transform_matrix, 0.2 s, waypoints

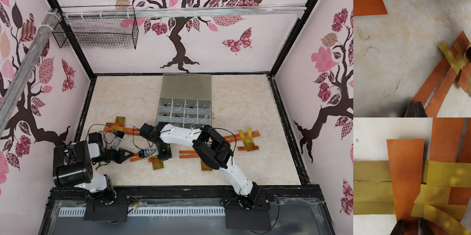R 201 68 15, -4 0 -100, 97 26 -3, 16. L 206 239 16, 32 -69 -65, -43 -72 54, 0. Camera -180 -25 995, 53 3 -85, 3 -100 -2
right matrix: -0.259 0.965 -0.035 0.201 0.966 0.259 -0.002 0.068 0.007 -0.035 -0.999 0.015; gripper: 0.016
left matrix: 0.843 -0.434 0.319 0.206 -0.110 -0.719 -0.686 0.239 0.527 0.543 -0.654 0.016; gripper: 0.000

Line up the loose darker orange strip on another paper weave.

right matrix: -0.250 0.968 -0.010 0.207 0.968 0.250 -0.018 0.061 -0.015 -0.014 -1.000 0.022; gripper: 0.009
left matrix: 0.872 -0.397 0.286 0.196 -0.128 -0.750 -0.649 0.243 0.472 0.530 -0.705 0.003
